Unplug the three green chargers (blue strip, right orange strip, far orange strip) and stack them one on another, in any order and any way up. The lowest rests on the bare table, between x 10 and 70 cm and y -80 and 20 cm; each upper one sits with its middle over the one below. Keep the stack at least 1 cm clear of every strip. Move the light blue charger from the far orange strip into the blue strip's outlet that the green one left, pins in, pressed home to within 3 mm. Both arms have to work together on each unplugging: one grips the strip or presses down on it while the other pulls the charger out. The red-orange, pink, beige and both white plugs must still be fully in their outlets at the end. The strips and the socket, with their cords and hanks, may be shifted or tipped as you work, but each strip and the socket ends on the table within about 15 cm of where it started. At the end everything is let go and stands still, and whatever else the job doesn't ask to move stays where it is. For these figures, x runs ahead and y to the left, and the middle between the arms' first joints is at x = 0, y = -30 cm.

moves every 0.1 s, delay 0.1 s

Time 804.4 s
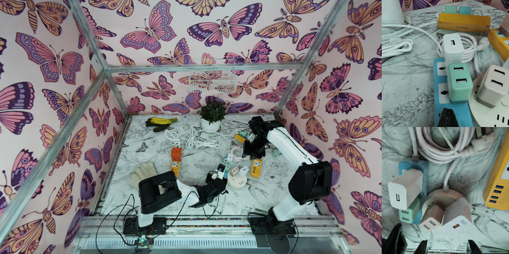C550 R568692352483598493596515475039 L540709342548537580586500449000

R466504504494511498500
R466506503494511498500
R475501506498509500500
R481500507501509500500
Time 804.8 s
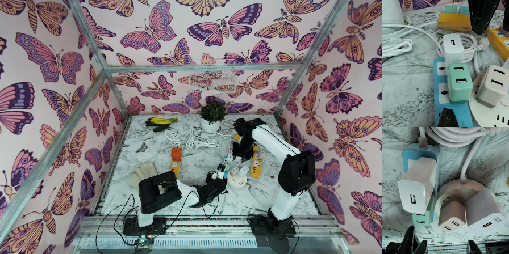C550 R558698350488597481595506468039 L540709342548537580586500449000

R485500507503508500500
R484502508503507500500
R484504508503506500500
R486504510504505500500
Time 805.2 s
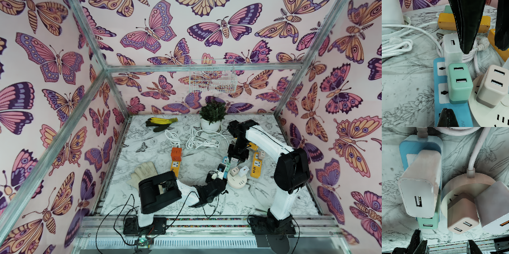C550 R554700348490597478593501463039 L540709342548537580586500449000

R489501511505505501500
R489500511505504501500
R490501511505504501500
R490502510505503501500
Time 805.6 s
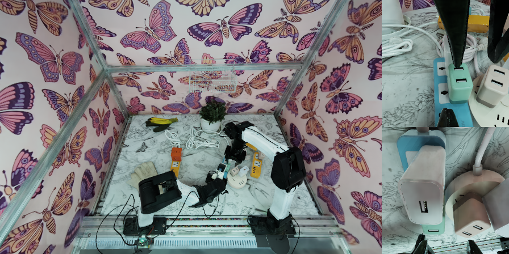C550 R552702347491597476592498460039 L540709342548537580586500449000

R490501511505503501500
R492499511505503501500
R494498511506502502500
R495496512506502502500
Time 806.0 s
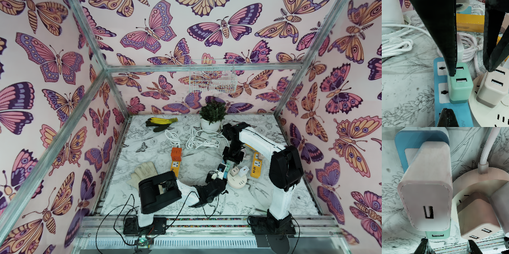C550 R551704347492597475591497459039 L540709342548537580586500449000

R496494512507501503500
R496494512506501502500
R496494512506501503500
R497494511506501502500
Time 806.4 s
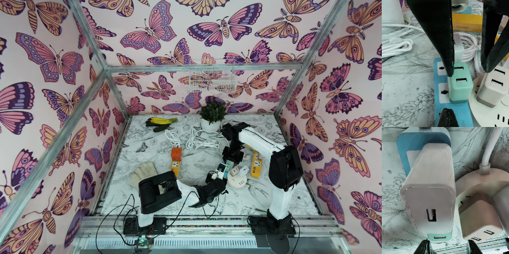C550 R550704348492597476591498458039 L540709342548537580586500449000

R498494509505501502500
R499494507504500502500
R499494505503500501500
R500494504
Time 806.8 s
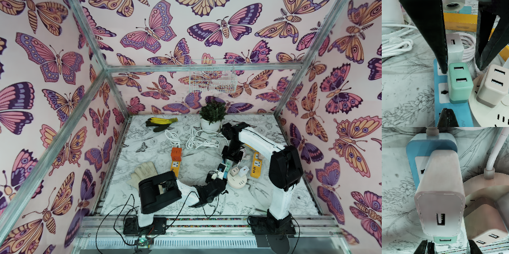C550 R549704349490597479591500458039 L540709342548537580586500449000

R500495502
R501497500
R501497499
R501498499
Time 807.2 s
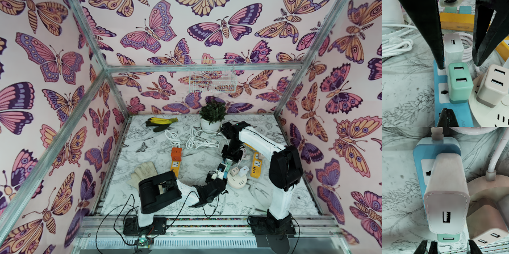C550 R549703350490598480591501458039 L540709342548537580586500449000

R501498499
hold
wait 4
R500509498 L501508501
R499518498501500498500 L502516503
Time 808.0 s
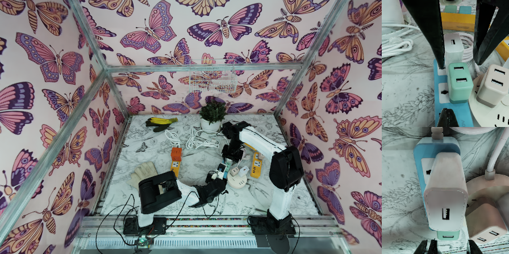C550 R549703350490598481591501458039 L540709342548538580586500449000

R498525498 L503522504
R498528499501501497500 L504519505
R496524501 L505510504502500497500
R496518502 L504506502501500498500
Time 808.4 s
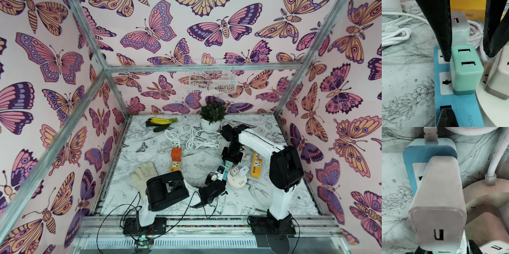C550 R550708349492598482591499458039 L540717343547538580586501449000

R498515501 L501510500500501501500
R499513499 L498512498499501504500
R499513498 L497515497498501505500
R499512497 L495518496497502507500
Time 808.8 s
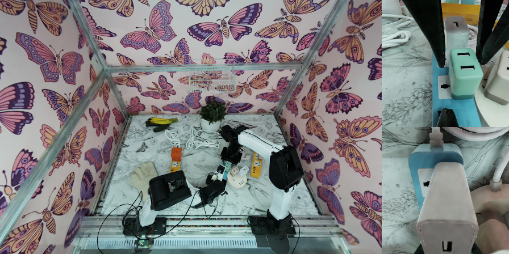C550 R549709350492598483591500458039 L541717343547537580586500449000

R500512497 L495521496497502508500
R500511497 L494522496497502508500
R500508498 L494522496497501508500
R499506499 L493522496497501508500
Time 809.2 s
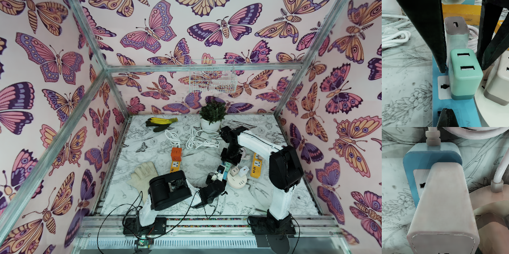C550 R549710350492598483590500457039 L541717343547536580586499449000

R500505499 L493522496496501509500
R500503499 L493522495496502509500
L493522495496502509500
L493522495496501509500
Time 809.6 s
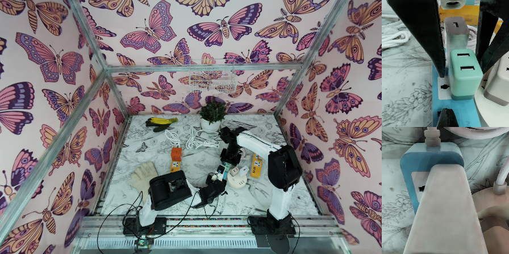C550 R549712350493598482590499457039 L541717343547536580586499449000

L493521496497501509500
L493520496497501508500
L494519496497501508500
L493519496497501508500
L493519496497501508500
L494519496497501508500
L493519496497501508500
L493519496497501508500
L494519496497501508500
L493519496497501507500
L493519496497501507500
L500500500500500500500
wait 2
L499502500
L498505499499500502500
L497508498499500503500
L496510498498501504500
L495513497498501505500
L495515496497501506500
L494516496497501506500
L494516496497501506500
L494516496497501506500
L494516496497501506500
L494516496497501506500
L494515496497501506500
L494516496497501506500
L494516496497501506500
L494515496497501506500
L494515496497501506500
L494516496497501506500
L494516496497501506500
L494516496497501506500
L494516496497501506500
R500500501500500500461 L494515496497501506500
R500500501500500500461 L494516496497501506500
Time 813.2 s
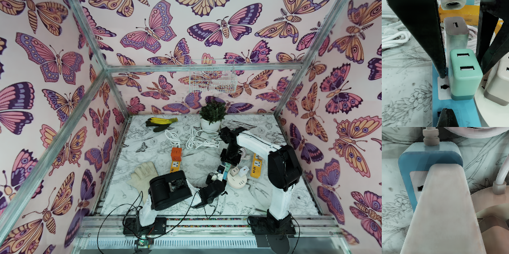C550 R549712349493598482590499457026 L541717343547536580586500449000

R500500501500500500475 L494516496497501506500
R499500501500500500475 L494515496497501506500
R499500501500500500475 L494515496497501506500
R499492501501500501490 L495515496497501506500
R498484501 L494516496497501506500
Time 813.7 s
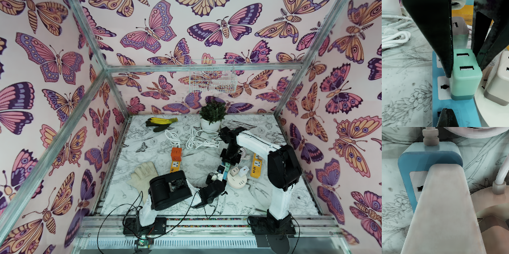C550 R549712349493598481590498457027 L541717343547536580586500449000

R498476500 L494516496497501506500
R498469500 L495515496497501506500
R498465500502500502490 L494516496497501506500
R499465499502500503490 L494516496497501506500
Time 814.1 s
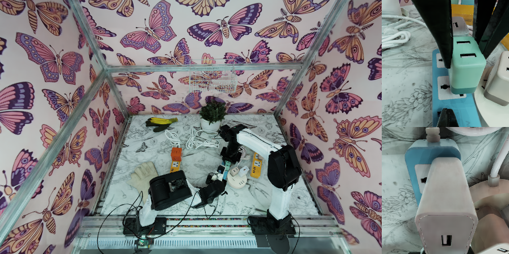C550 R548706351493598482590498457027 L541717343547536580586500449000

R501474496 L494516496497501506500
R501481494 L494515496497501506500
R501487494 L495515496497501506500
R501488495 L495515496497501506500
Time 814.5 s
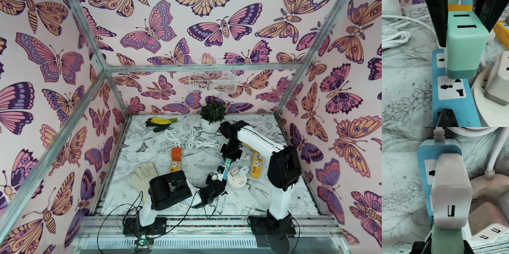C550 R549702350494598481590498457027 L541717343547536580586500449000

R500488497 L495515496497501506500
R500488498502500502490 L494515496497501506500
R500490498502500502490 L494515496497501506500
R499492499 L495515496497501506500
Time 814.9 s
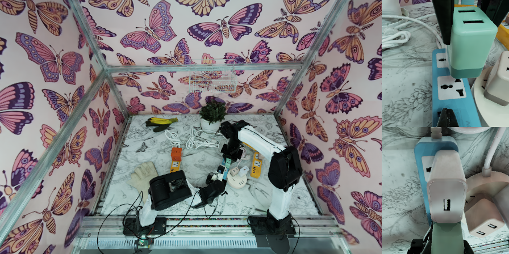C550 R549700350493598482590498457027 L541717343547536580586500449000

R499496500 L495515496497501506500
L494515496497501506500
L495515496497501506500
L495515496497501506500
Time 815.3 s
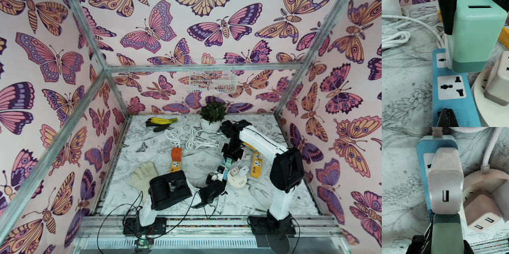C550 R549699350492598483590500457027 L541717343547536580586500449000

L494515496497501506500
R515486492504502497490 L500495500500500499500
R530470482508503494490 L506474504504499492500
R542465480512503492490 L506464504504499492500
R548469481514503490490 L505454504504499492500
R548482488513504488490 L505447503503499493500
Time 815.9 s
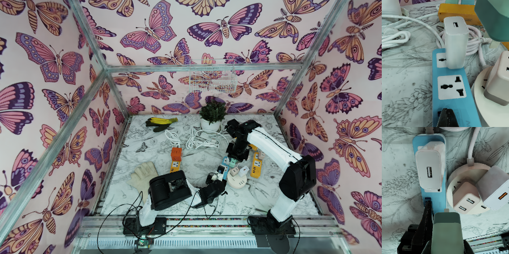C550 R556687344493600495590505456027 L540717343547538580586501449000

R547494494512503487490 L508436513505500491500
R545497499513502486490 L513424523507502488500
R533500503510501489490 L517425523508501485500
R520501507507500492490 L517432516509501484500
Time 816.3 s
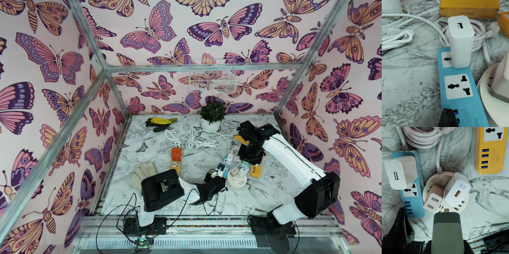C550 R568683341502600506589501454027 L539712347545543578585505448000

R521501508508500492490 L519431515510503485500
R530501508512500491490 L522427525510504485500
R528501507511500492490 L523424524511503483500
R519500508509500494490 L520426520511501481500
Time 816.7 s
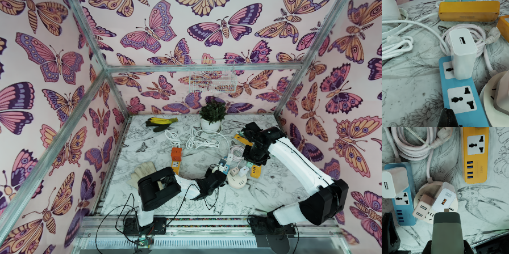C550 R574682340506599513589501454027 L540709351547545576583506445000

R521500511510499493490 L522426520511503483500
R517504510507500493490 L520430518511503483500
R515504509506500494490 L520429517512501482500
R519500509509500493490 L520428521512502483500
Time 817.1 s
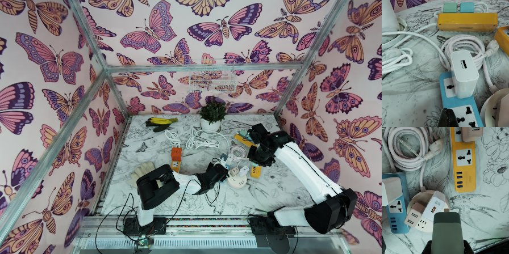C550 R578681341509598519589501455027 L542706354549545575582506443000

R516503509508500494490 L519431517511502483500
R514503508506501495490 L518431517512501482500
R520501511510500494490 L522434525512501483500
R529501513514500492490 L528434534512503484500
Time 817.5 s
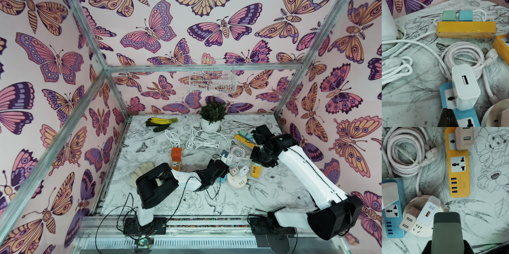C550 R581681341511596524589501455027 L544704356551545573580505441000

R527501512513500492490 L527435532512502484500
R527498514514500491490 L526439532512503485500
R530499519516499490490 L529446531511504487500
R538502520519499489490 L535447539511505487500
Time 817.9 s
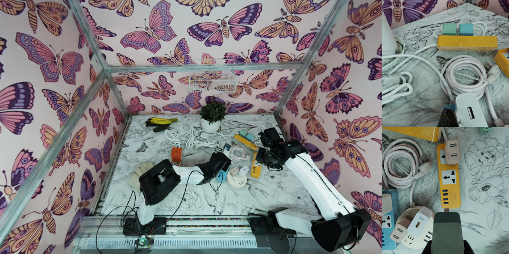C550 R589681342515592535589502455027 L550700365554543572579504438000

R538500519519499489490 L533446540512504487500
R538497524522498488490 L532448539512504487500
R539496529524497487490 L534449539512505487500
R534498527521498489490 L532448533512504487500
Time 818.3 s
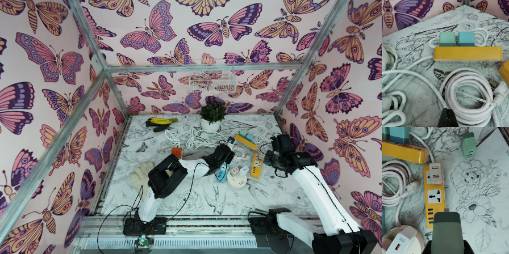C550 R601682343522584549589502455027 L557701376557543570577504436000

R535496530523497488490 L531450533512504487500
R536495534525495488490 L532450534511504487500
R529495530522496490490 L529448530512503487500
R530494533523495489490 L527450530512503487500
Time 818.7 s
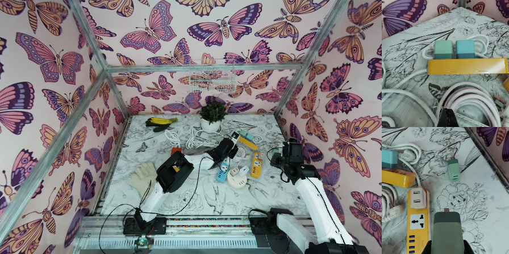C550 R614686346530574561589501454027 L564703385560543568574503433000

R530491538527493489490 L526451530512503488500
R527493533524494490490 L526448527512502487500
R528493535525494489490 L524450527511502488500
R526490542528492488490 L524451526511502489500
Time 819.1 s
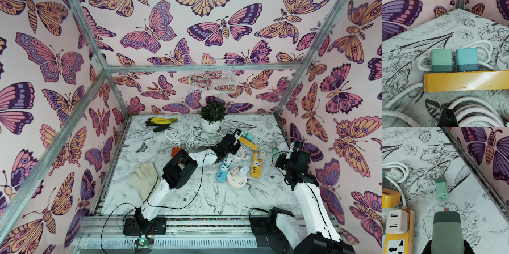C550 R622689351533561572590501457027 L569706391562544566572502431000

R523493538525492489490 L523449524511502488500
R523495539525493489490 L522451524511502489500
R520493542527492488490 L521453524510502490500
R516487537525494489490 L520450522511501489500
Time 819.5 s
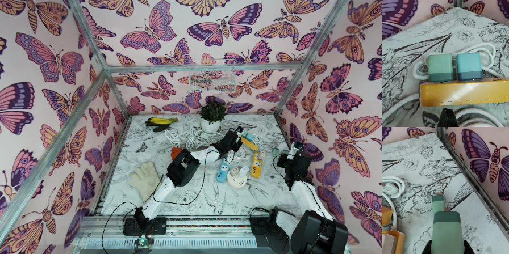C550 R629696360531549581593503463027 L574707396563545563570502429000

R512491535523495489490 L519451522510501489500
R508487537523495489490 L519452521510502490500
R504493536520495490490 L521451523510502490500
R499497530516496492490 L519452522510502490500
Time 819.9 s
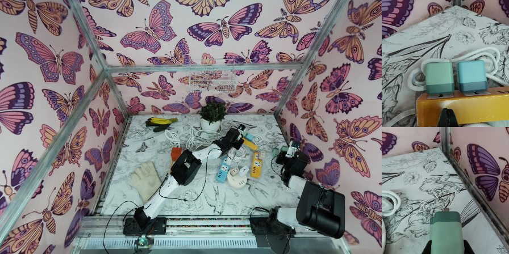C550 R632703370530540586594502466027 L578709400564546561569501427000

R495489524514496493490 L516454519509501491500
R494486520513497494490 L515454516509501491500
R498492514511499495490 L513453514509501491500
R501498510510500496490 L512452512509501491500
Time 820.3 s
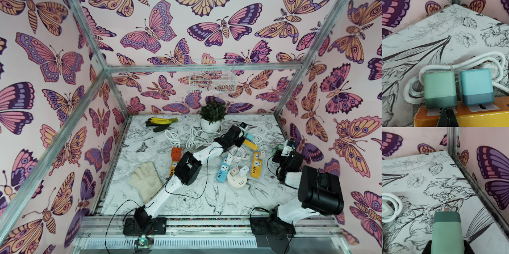C550 R630705375527535590596501470027 L581710403565548559568500426000

R503501507509501496490 L510453510509500491500
R503496504508501496490 L509452509510500491500
R502494503508501496490 L508452509510500490500
R501496501507501497490 L508452509511500490500
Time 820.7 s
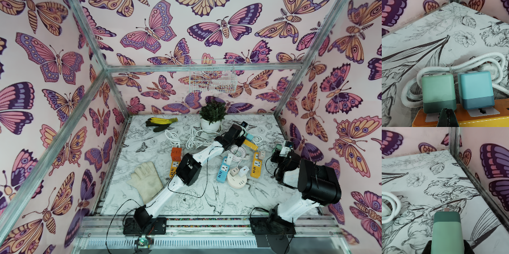C550 R630708376527533590596501471027 L581710404565550558567500426000

R501501500506501497490 L508452509511499489500
R500504499505501498490 L508452509511499489500
R500504499505501498490 L508453509511499489500
R500504498505501498490 L508454509511499490500
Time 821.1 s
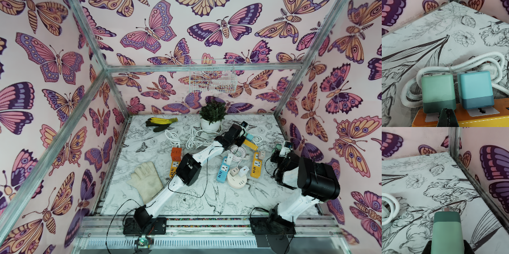C550 R631710377528531591596501471027 L581710404565549558567500425000

R500504497504501498490 L507457508510499490500
R499504496503501498490 L506465506508500492500
R499504496 L503478503505500495500
R499504496 L501484502504500497500
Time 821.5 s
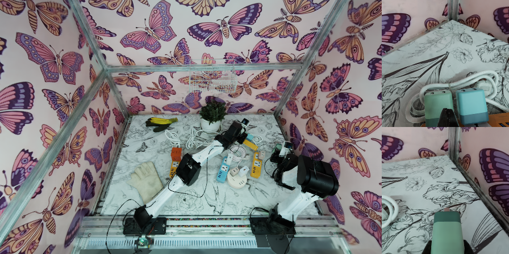C550 R631710378528529592596501471027 L583702406568541561567500425000

R499503496 L501487501503500498500
R498503496 L500490500
R498503496 L499492500
R499503497 L499494500
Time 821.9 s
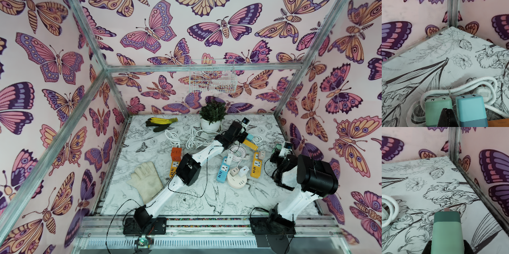C550 R631710377528527592596500471027 L584700406569538562566500425000

R500503498 L499496499
R500503499
R500502499 L499502499
R500502499 L500503500
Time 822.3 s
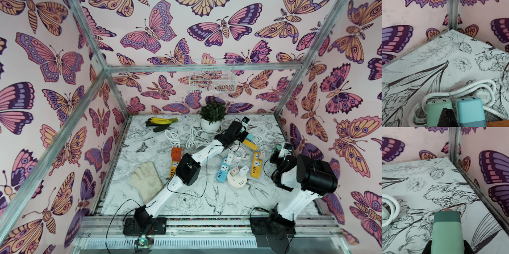C550 R630710377529526592596500470027 L584698406569537562567501425000

R500502499 L500505500
R500502499 L500505500
R500502499 L500505500
R500502499 L500505500
R500502499 L500504500
R500502499 L500505500
R500502499499500501524 L500515501
R500502499499500501524 L500525502500499499500
R498493493499500501522 L500535503501499498500
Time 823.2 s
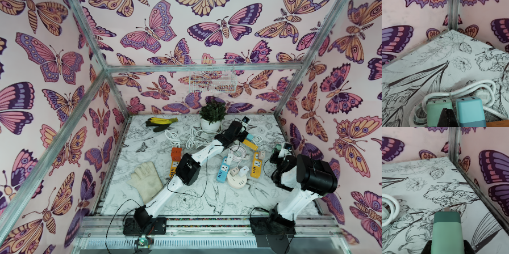C550 R630712376528529591595500470049 L584699406569537562567501425000

R498477490 L500541503
R497463486505500498500 L499533503501499498500
R497457485506500498500 L499530502500500500500
R486464498505495502500 L497537500497500502500
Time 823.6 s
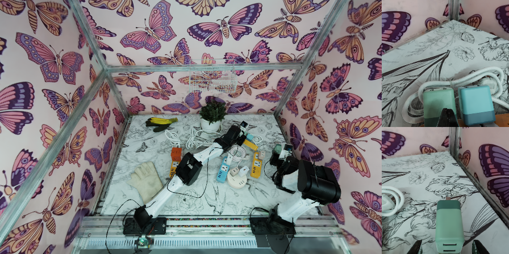C550 R628706371528529591596500470050 L583708406569537562567501426000

R475472510504489506500 L495544498495500505500
R471479517504487508500 L495549498494500506500
R465476526504483509500 L495546498494500505500
R463470530506480509500 L495543498495500505500
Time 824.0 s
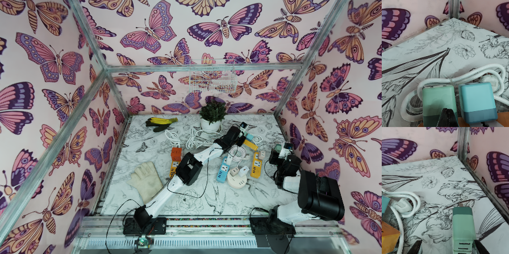C550 R621703373519532593597505478050 L583710406569538562567501426000

R469468528507482507500 L495540498495500505500
R468470529505480507500 L493542495494500506500
R465474530503477507500 L490543492493501507500
R463477533500473507500 L487544489492502507500
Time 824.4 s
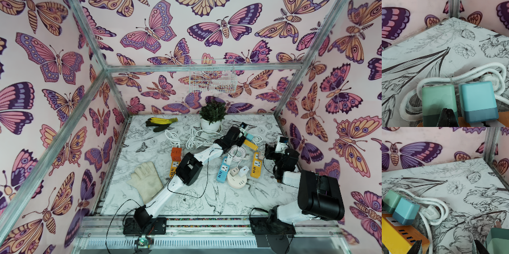C550 R613698381501532595599512495050 L583710406569537562567501426000

R462483533497471507500 L484545485490503509500
R464491529494470505496 L483543484490503510500
R465495526493469503500 L483541484490504510500
R467498522492469501495 L483538484491505509500
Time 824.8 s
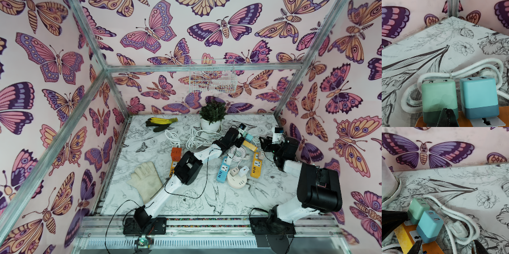C550 R605696391476537590596519518047 L581711403569538561566501425000

R469500519491469500500 L484534485492506508500
R470501516490470499495 L487533488493505508500
R472503513489470498500 L490531491493503507500
R474505509488471497500 L493528493494502506500
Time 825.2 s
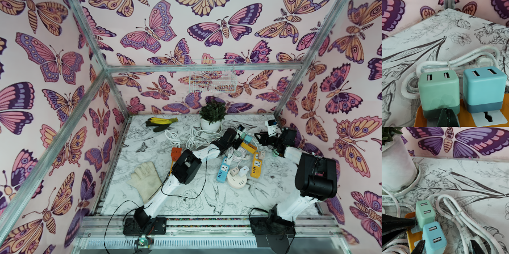C550 R598697399455547576589521540042 L578713401570542558563501422000

R476506504488473497500 L493526493494502505500
R481505498491479499500 L493526493494502505500
R482505495491480499500 L493526493494502505500
R484504495491482499500 L494523494495501505500
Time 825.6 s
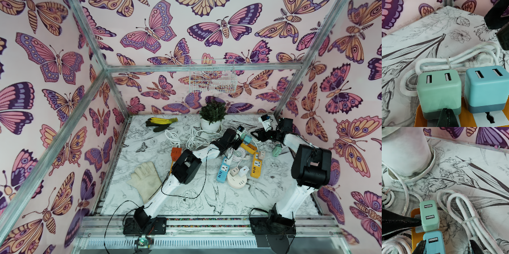C550 R594700401444558559581524554042 L578714401571543557562501422000

R486500500492482499500 L495521495495500504500
R487498499495486500500 L495520496495500504500
R488499496494486500500 L496520496496500504500
R487500496493485499500 L496520496496500504500
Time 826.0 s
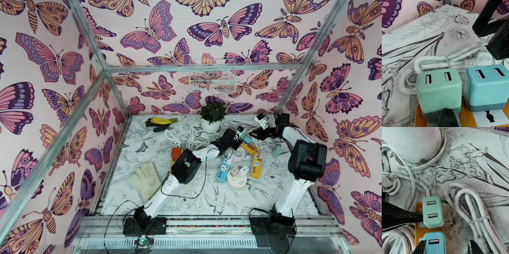C550 R592702401439565546574526562042 L578714401571543556562501421000

R488500499493484498500 L496518497496500504500
R490499498495487499500 L496517497496500504500
R493499494497492500500 L496517497496500504500
R496499494498496501500 L497517497496500504500
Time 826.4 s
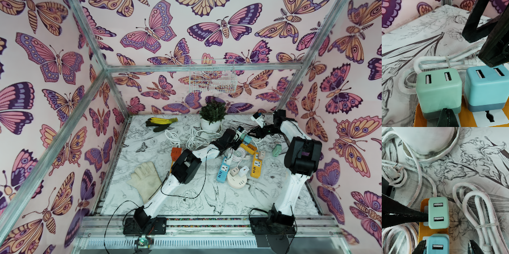C550 R590702402436569534567528569042 L578714401571543556561501421000

R498497499 L496517497496500504500
R498496502 L497516497496500504500
R498495503502498502500 L497516497497499504500
R498495504502499502500 L497516497497499504500
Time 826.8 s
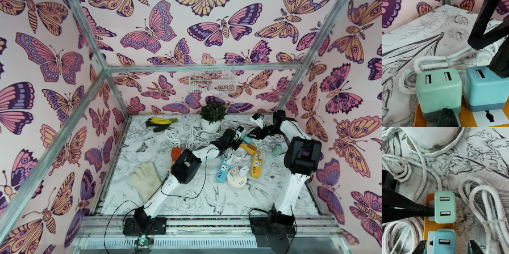C550 R590703400436570532567529569042 L578714401571543556561501421000

R498496504 L497516497497499503500
R498497502 L497516497496500503500
R498497502 L497516497496500503500
R498498501 L497516497497500503500
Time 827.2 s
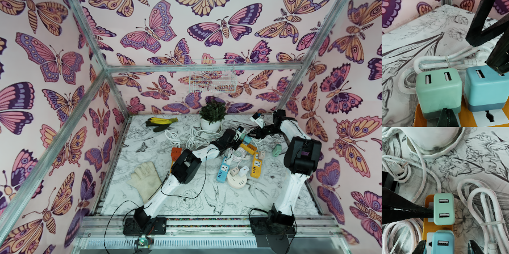C550 R590702401436569533566528570042 L578714401571543556561501421000

R499498501 L497516497497500504500
L497516497497499504500
L497516497497499503500
L497516497497500503500
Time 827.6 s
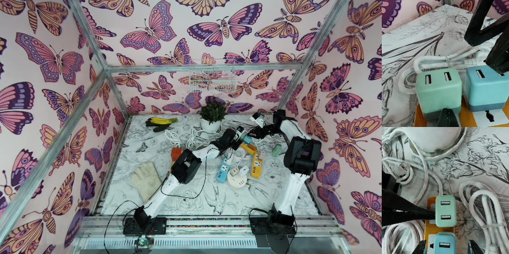C550 R589701401435568533565529570042 L578714401571543556561501421000

L497516497497500503500
R499505497500502498500 L497517497496500504500
R498509494499504497500 L496518497496499504500
R497515492499504497500 L496517497496499504500
R497511493500503496500 L496517497496500504500
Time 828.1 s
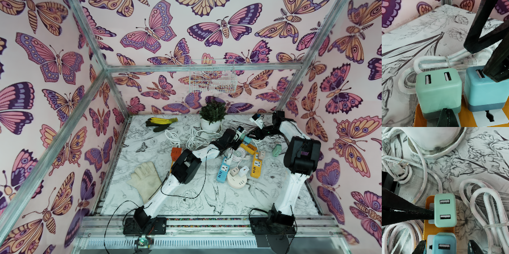C550 R588707399434569531566532568042 L578714401571543556561501421000

R500503498503502496500 L496517497496500504500
R502495501505502496500 L496517497496500504500
R503495500504502496500 L496517497496499504500
R502496499504502496500 L496517497496499504500
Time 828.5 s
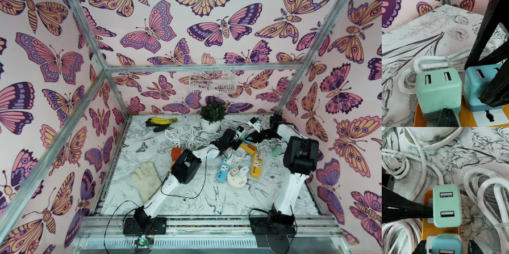C550 R587710399435569531566532568042 L578714401571543556561501421000

R501497498503502496500 L496517497496499504500
R501498497503502496500 L496517497496500504500
R501498498503502496500 L496517497496500504500
R501495499503502496500 L497517497496500504500
